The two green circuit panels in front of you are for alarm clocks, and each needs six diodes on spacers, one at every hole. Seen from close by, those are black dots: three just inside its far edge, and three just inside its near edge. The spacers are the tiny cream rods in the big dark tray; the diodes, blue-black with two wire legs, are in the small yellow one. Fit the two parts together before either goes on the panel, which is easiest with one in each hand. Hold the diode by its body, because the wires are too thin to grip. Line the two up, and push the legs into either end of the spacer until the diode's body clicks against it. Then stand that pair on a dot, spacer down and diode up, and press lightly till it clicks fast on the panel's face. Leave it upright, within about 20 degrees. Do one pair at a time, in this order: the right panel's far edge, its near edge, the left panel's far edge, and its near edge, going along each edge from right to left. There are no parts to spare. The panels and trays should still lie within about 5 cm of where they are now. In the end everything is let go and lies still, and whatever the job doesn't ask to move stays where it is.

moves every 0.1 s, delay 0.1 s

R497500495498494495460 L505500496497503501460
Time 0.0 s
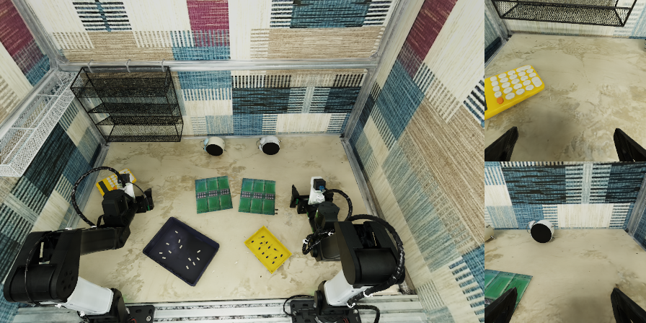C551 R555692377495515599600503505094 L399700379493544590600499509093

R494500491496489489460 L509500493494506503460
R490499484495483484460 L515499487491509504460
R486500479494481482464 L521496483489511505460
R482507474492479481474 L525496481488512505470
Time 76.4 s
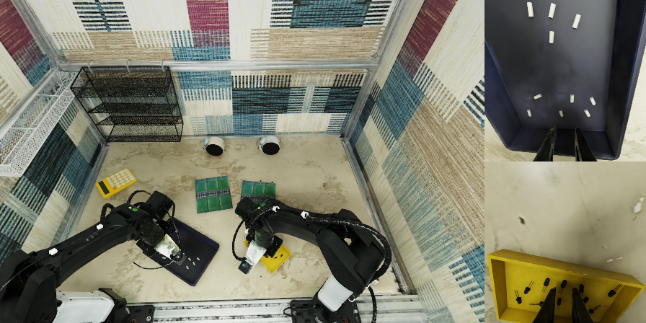C551 R513716327501600500420501560016 L433709330505599511440512421019

R489492511506500505500
R492495508504500503500
R496497505
R498498503
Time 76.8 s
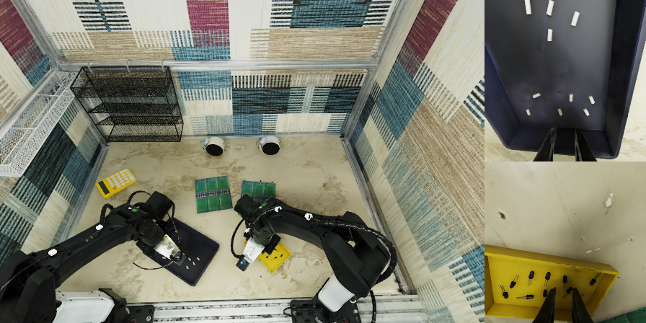C551 R510714330497600505420495560016 L433708330505599512440512421019

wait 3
R500504498498500499500 L502509498496501500500
R499508497496500499500 L503516497493503501500
R499509496496500499500 L503518497492503501500
R499512496495500498500 L503518497492503501500
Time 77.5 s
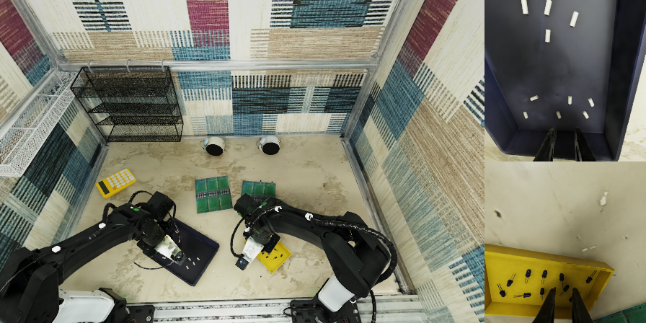C551 R510714330497600505420494560016 L433711330503600507440508421019

R500514495495500498500 L503515498494502500500
R500514495495500498500 L503514498494502500500
R500513496495500498500 L503514498495502500500
R500513495495500498500 L503513498495502500500
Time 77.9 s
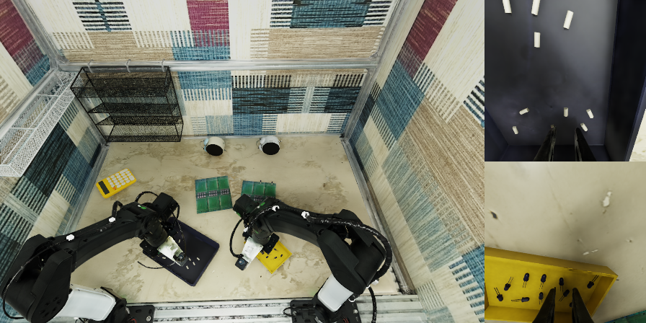C551 R510716330498600504420496560016 L433715330502600503439504421019

R500512495495500498500 L503510498496502500500
R499511496496500499500 L503510499496502500500
R499512496496501499500 L503510499496502500500
R499511496496500499500 L503510499496502500500
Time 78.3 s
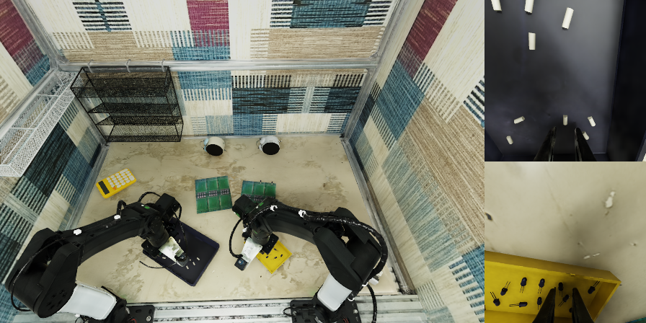C551 R510717331499600503420497560016 L433717330500600501439501421019

R500511496496500499500 L503507499497502499500
R500509495496500499500 L503504499498502499500
R501508495496500499500 L502503499
R501508494496500499500 L502503498498502499500
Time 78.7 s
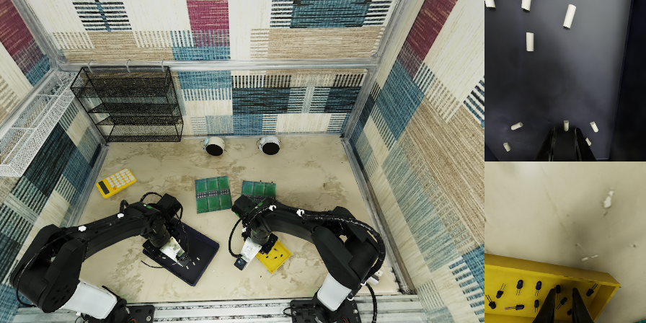C551 R509718331498600503420497560016 L434719330500600500439500421019

R501508494496500499500 L502503498497502499500
R501507495496501499500 L502503498497501499500
R501505496497501500500 L501502499
R501503497
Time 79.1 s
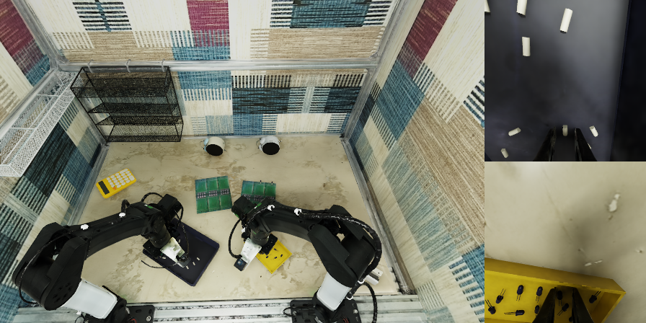C551 R510720330499600501420499560016 L434720329500600498438499421019

R501501498
R501501498
R502501498 L502499500
R502501498
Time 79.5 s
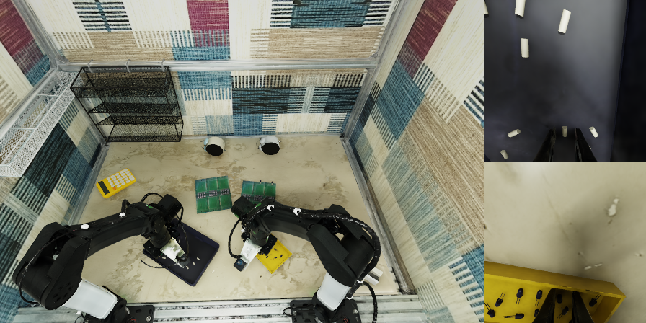C551 R509720330499600500420499560016 L434720329501600498438499422019

R502501499
hold
hold
hold
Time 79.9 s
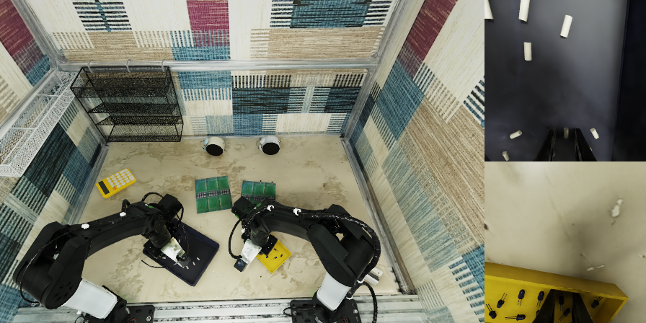C551 R509720329499600499420500560016 L435719329502600497438499422019

hold
L498499501
L497499502
L497499502
L497499501
L497500501
L497500500
L497500500
L497500500
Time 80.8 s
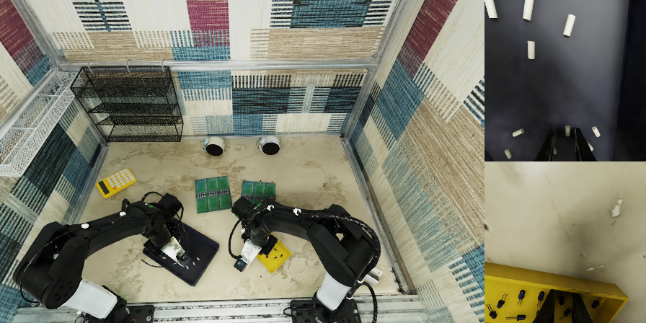C551 R509720329499600499420500560016 L434719329502600497438499422019

L498500500
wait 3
L499502500
R502499500501500499500 L500503500498500500500
R502501500 L500503500
R503503500500500498500 L500502500
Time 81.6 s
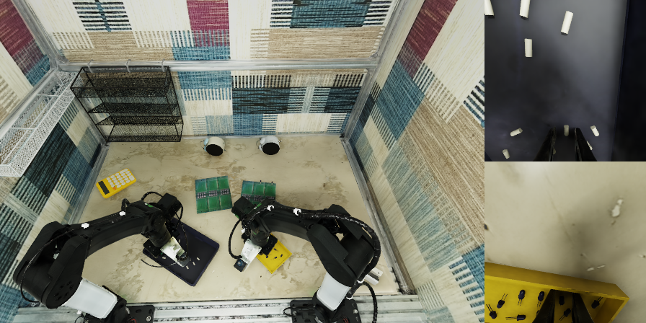C551 R509720329499600499420500560016 L434720329501600497438498422019

R503502500500501498495 L500502500499500500495
R503502500500500498495 L501502499500500500495
R502502500500500498494 L501502499500500500493
R503502500500500498495 L500502499500500500494
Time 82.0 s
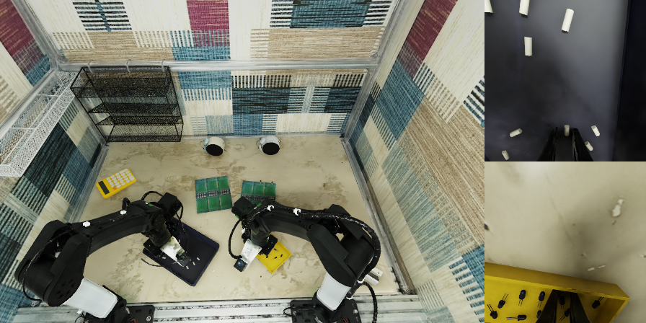C551 R510720329499600499420500560011 L434720330501600496438498422013

R503502500500500498495 L500502499499500500495
R503502500500500498495 L500501498499500500495
R502502500 L500501498499500500495
R502502500 L499501497
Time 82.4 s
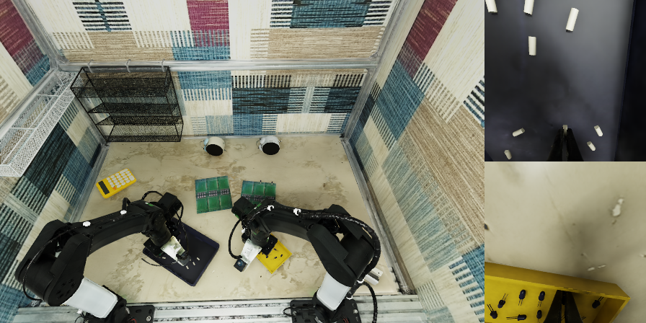C551 R510720329499600499420500560003 L434720330502600497438498422003

R502502500 L499501497
R502502500499500499506 L499501497
R502502500 L499501497499500500506
R501494499498501501500 L499492497498499498500
R500486499497502503500 L499483497497499496500
R500478499495505510500 L501473497495497489500
R497470501493508518500 L505463501495495483500
R490462503492510525500 L512458507496494477500
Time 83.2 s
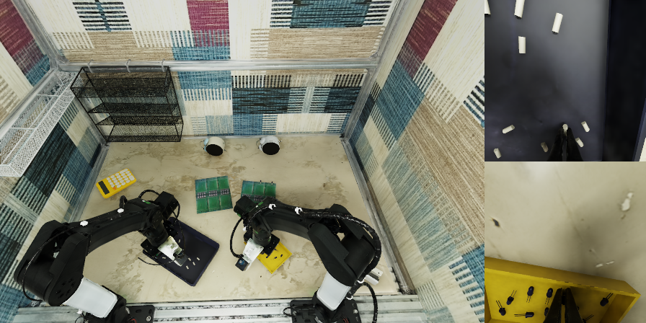C551 R512718329497600495424501565003 L433716329507599490441496419003

R484460503491510529500 L518459507495494475500
R479461503490508530500 L526465507494495474500
R476461505490508531500 L531468508494495473500
R474460507491508532500 L535474510493495473500
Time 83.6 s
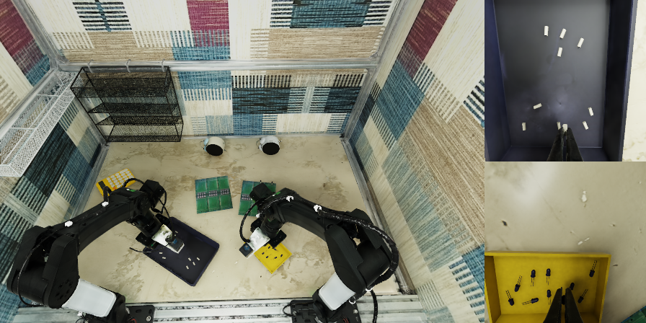C551 R511711331474596488435492576003 L437707331530594485448503414003

R473458508492508532500 L537478513493494473500
R472457510493508533500 L538480515493493473500
R471456512493509533500 L539480518494492472500
R471455513493510533500 L539480521495491472500
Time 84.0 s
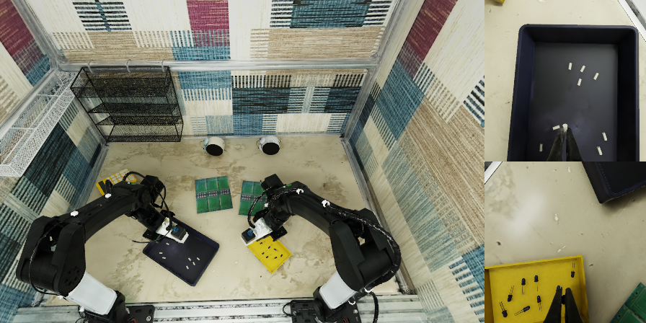C551 R507705334451585482447487584003 L446704333551583477454504411003

R471455515493511533500 L540480524496490471500
R472455517494511534500 L540480526496490471500
R472455519494511534500 L540479527496489471500
R474456519494511534500 L539478527496489471500
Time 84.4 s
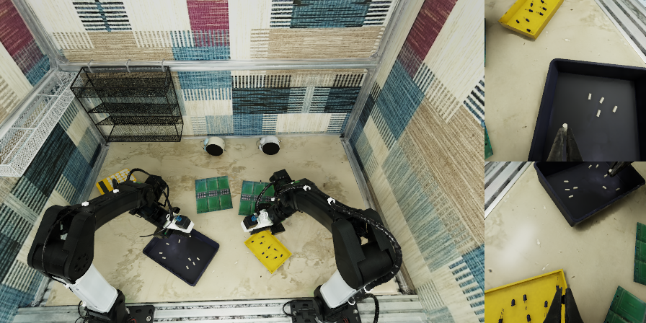C551 R502697338430569484463483591003 L455703337570567476464504407003

R475457517493511533500 L539478527497490471500
R476459515492511533500 L539479524496491471500
R476457517492511533500 L538481522495491471500
R476454518494511534500 L539479521494492470500
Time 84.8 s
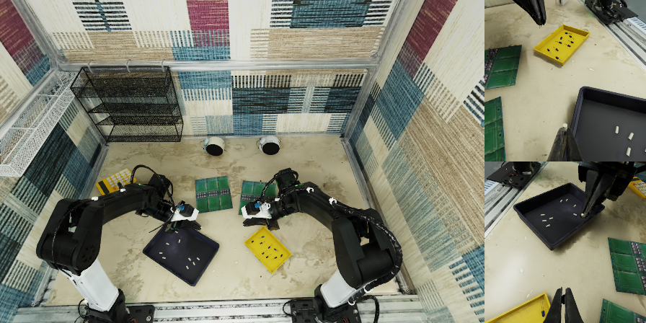C551 R497693341415552488478487597003 L463701342584550481475505403003

R476450521496511534500 L538477522495492470500
R476451520498510533500 L537474523497492471500
R475452519501508531500 L534471522499493473500
R477454516503506528500 L530469521502495475500
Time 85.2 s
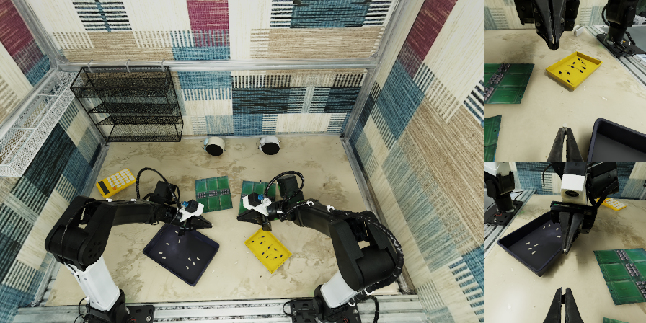C551 R493690346405530498497496600003 L472702345595529486486496401003

R479463510504504525500 L528467517503496477500
R483469506504503522500 L525467512504497479500
R487471505506503519500 L522467509505497481500
R490470505509503516500 L518466507506497483500
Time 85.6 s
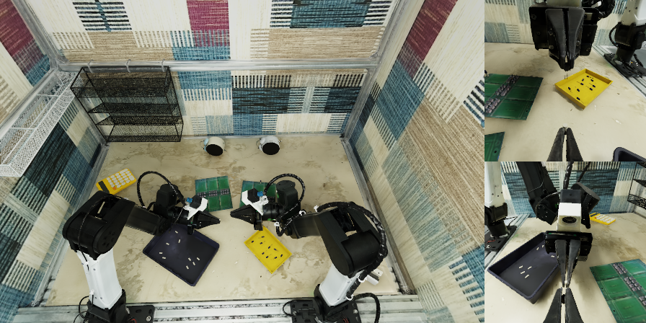C551 R487689348401514503504504600003 L478702348598515490491492401003

R493471504510503513500 L513467506508497486500
R494475503510502511500 L511469507509497489500
R494480502510501509500 L511473506509497491500
R494484501509501507500 L511479505508497493500
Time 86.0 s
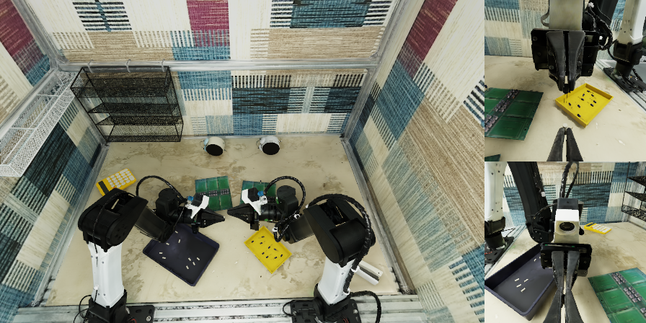C551 R485687349400505506507504600003 L482697348599505490491491401003

R495483500509500506500 L508482505507497494500
R497482499509500505500 L505483507507497495500
R498483500508500505500 L504485507508497496500
R499485500508500504500 L503486507508497496500
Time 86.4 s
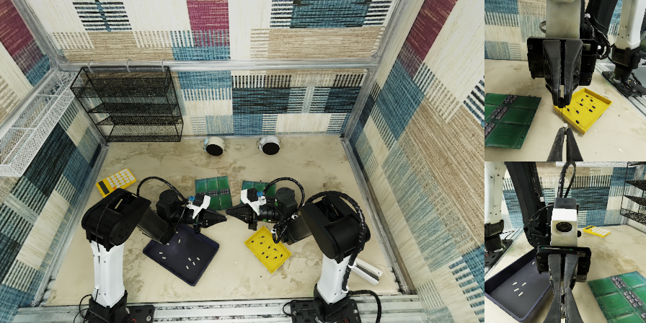C551 R484686349400503507507504600003 L483696348599503490490491401003

R499485499508500504500 L503486507508497496500
R499486499508500504500 L503486506507498496500
R499487499507499503500 L503489504506499497500
R499490499505500502500 L502492503504500498500
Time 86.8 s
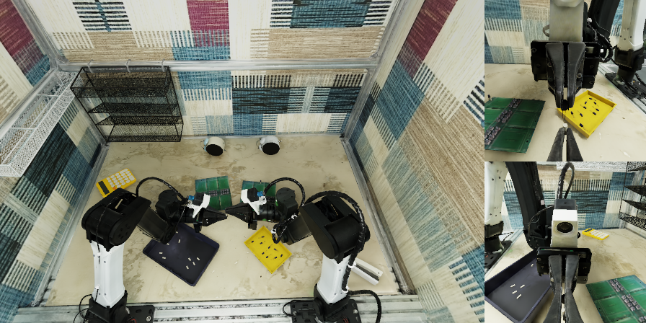C551 R484685349400501507507501600003 L484694349600502492492495400003

R500493499503500501500 L501496501
R500494499
R500495500
R500496500
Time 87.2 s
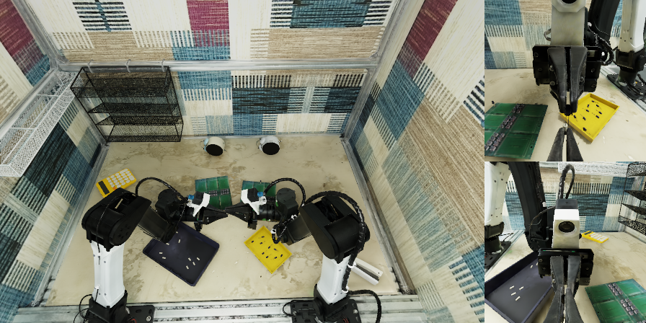C551 R483684349400500507507499600003 L484693350600500492492498400003

R500497500
hold
hold
hold
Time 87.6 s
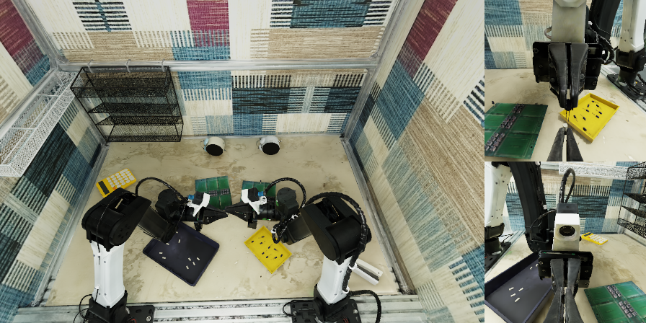C551 R484683349400500507507497600003 L484693350600500492492498400003

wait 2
R500506501498500499500
R500510502497500499500
R500510502497500499500
R500513503496500498500
R500516503495500498500
R500518503495500498500
R500518503494500498500
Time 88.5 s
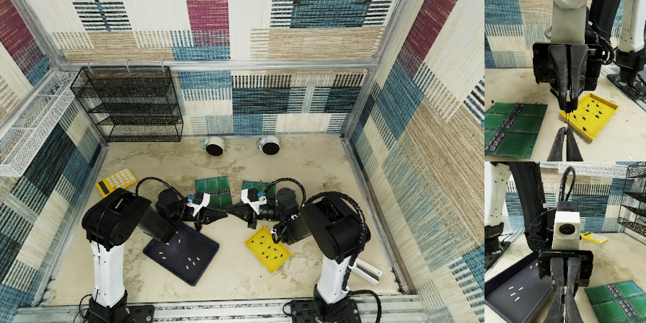C551 R483685349400501507507499600003 L484693350600501492492498400003

R500516502495500498500
R500514502496500498500
R500512502496500498500
R501512502496500499500
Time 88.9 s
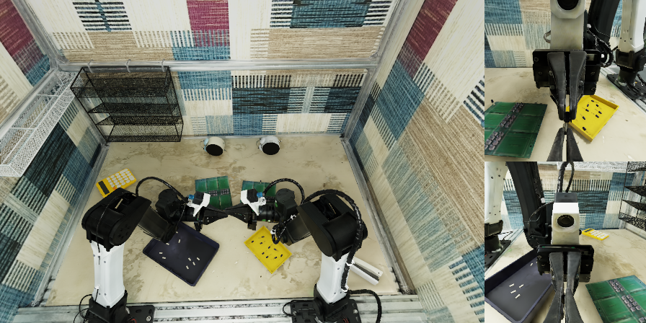C551 R483686349400502507507501600003 L484693350600501492492497400003

R500512502496500499500
R500512502496500499500
R500511502496500498500
R501512502495500498500
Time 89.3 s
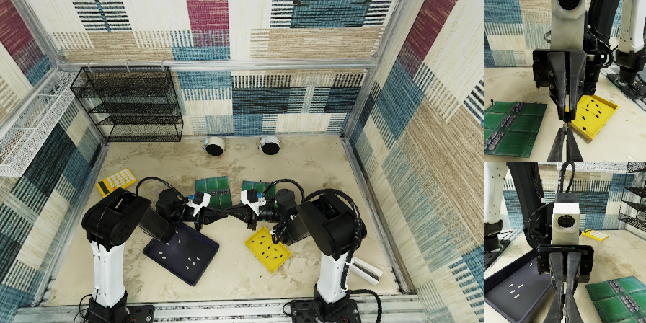C551 R483686349400501507507500600003 L484693350600501492492497400003

R501511501496500498500
R500510501496500498500 L500498500
R499505500 L500498499
L500498499
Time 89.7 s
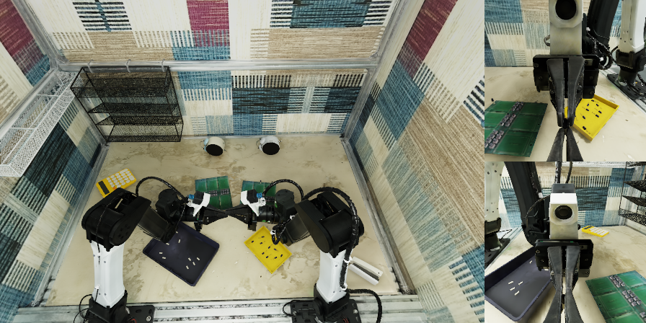C551 R484689350400503508508502600003 L484693350600501493493497400003

L500498499
L500498499
L500498499
L500498499
L500498499
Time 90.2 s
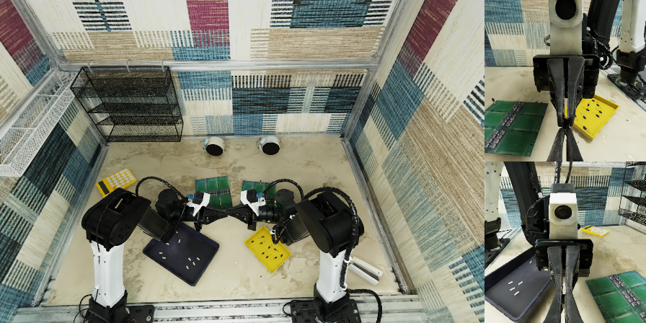C551 R483689350400503508508503600003 L484693350600501493493497400003

L501498499
R500498499500500500540 L501498499
R500495500501500501540 L500498499
R502491499503500501535
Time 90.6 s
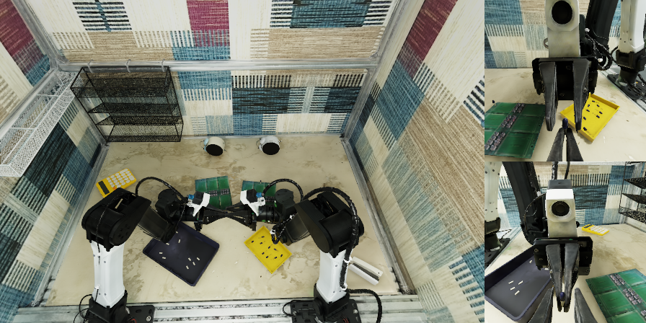C551 R483690350400504508508506600042 L485692349600500492492500400003

R505484499506500503513 L499504501497499501500
R504481499506502496507 L499506501496499502500
R503477498506505488500 L499506501496499502500
R502475498505507482500 L499506500496500502500
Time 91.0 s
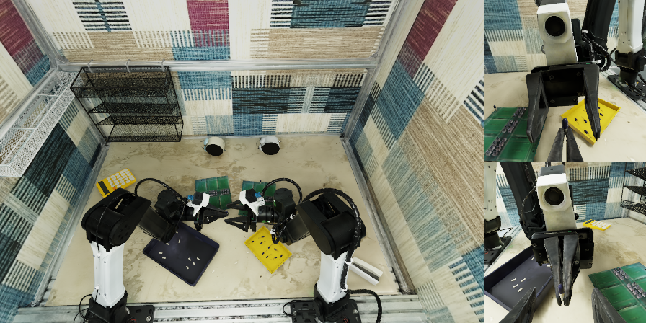C551 R484690350401508508509507599055 L485691349600499492492501400003

R501482500503509478500 L499505500497500502500
R501496501498510475500 L500504499
R503506500495511472500 L500502500
R503507499496511472500
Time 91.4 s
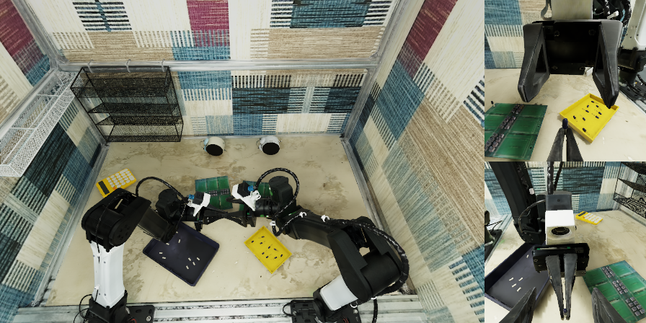C551 R483682349405526515517502599055 L485693349600501492492498400003

R502503499498511472500
R502503499499511473500
R502503501500511474500
R505504504500509481495
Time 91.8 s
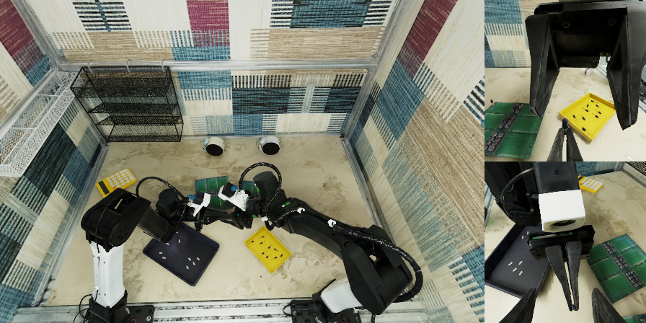C551 R481685347420557520526503597055 L485693349600501492492498400003

R507503508501507489495
R508505510501505494492
R504503511502504498492
R501498513503503500492
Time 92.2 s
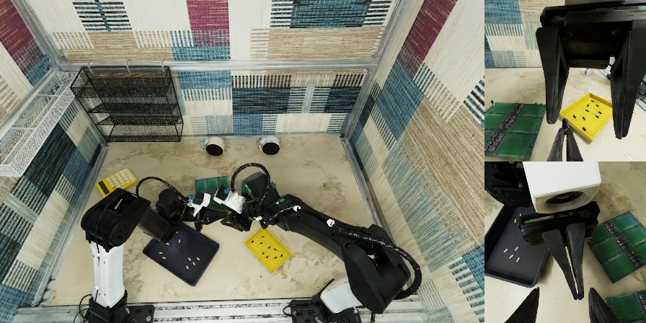C551 R483690346430568520530504595045 L485693349600501492492498400003

R500495514504502502492
R499493514505502503494
R498489513506501504500
R496487512506501504500
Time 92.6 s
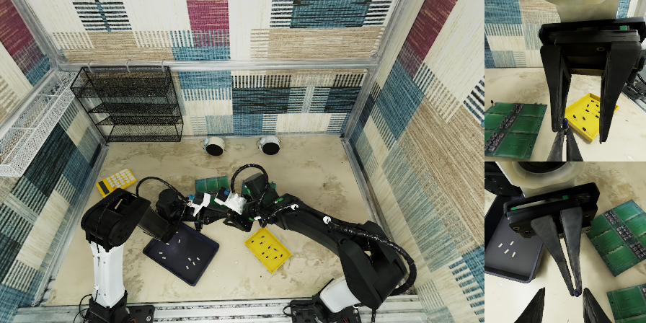C551 R484692347432570520532505595037 L485693349600501492492498400003

R496486512506501505500
R496486512506501505500
R496486511506500505500
R496485511506500505500
R496486511506500505500
R495487508506500505500
R495489505504499504500
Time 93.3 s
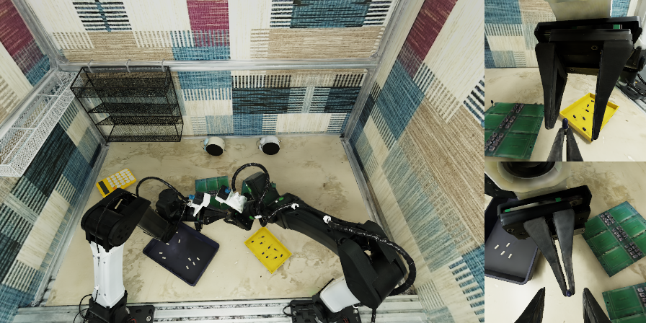C551 R484691349431568522533502594037 L485693349600501492492498400003

R496492502503499502500
R498495500
R499496499
R500498498
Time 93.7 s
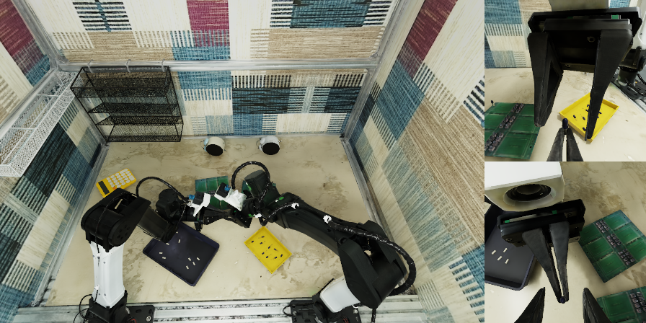C551 R483690350429567524533500595037 L485693349600501492492498400003

R500498498
R500498498
R500498498
R500499498
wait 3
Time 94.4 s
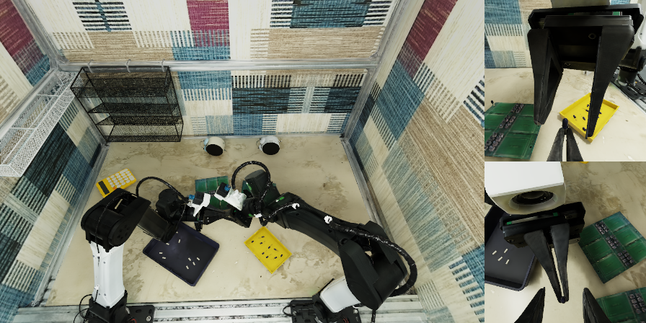C551 R483689350429566524532500595037 L485693349600501492492498400003

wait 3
R501501499499500500495
R500501500499500500495
R500501500499500500492
R500500500500500500492
R500500500500500500492
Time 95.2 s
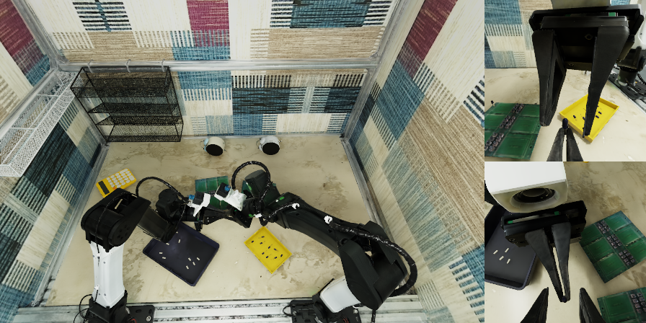C551 R483689350429566524532501595026 L485693349600501492492498400003

R500500500500500500492
R500500500500501500492
R500501500500501500492
R500500500500500500492
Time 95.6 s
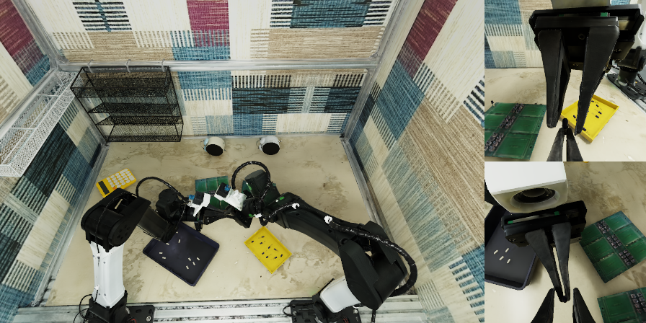C551 R483689350429566524532501595016 L485693349600501492492498400003

R501500501500501500494
R501500501500501500495
R500500500500500500495
R500501500500500500495
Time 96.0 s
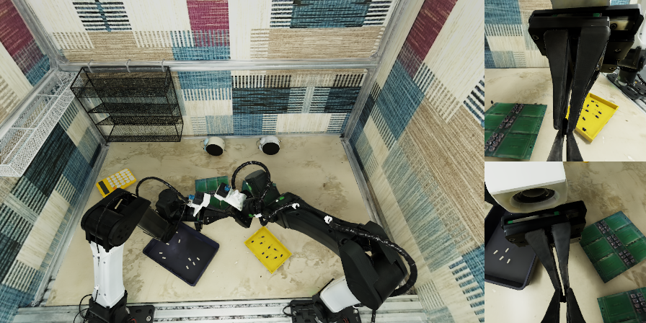C551 R483689350429566524532501595005 L485693349600501492492498400003

hold
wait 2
R500500500500500500506 L500501500500500500528
L500501500500500500528
R502499500500503500500 L498502500500500500517
